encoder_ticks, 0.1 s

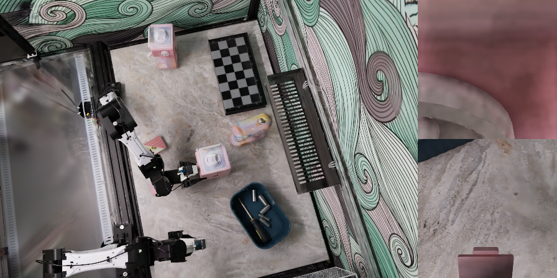R joints -1 57 40 -34 -1 0, 279 -304 153, 63 1 -77, 0 -100 0, 24. L joints -63 124 64 29 -65 -29, 342 -47 93, 97 7 -22, 7 -100 0, 47. Camera 343 -236 1417, 3 23 -97, 99 -13 0
2037,2696,2498,1664,2037,2044,24,1326,3464,2774,2373,1313,1714,47

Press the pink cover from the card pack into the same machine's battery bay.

2037,2696,2498,1664,2037,2044,0,1327,3368,2738,2371,1316,1711,1
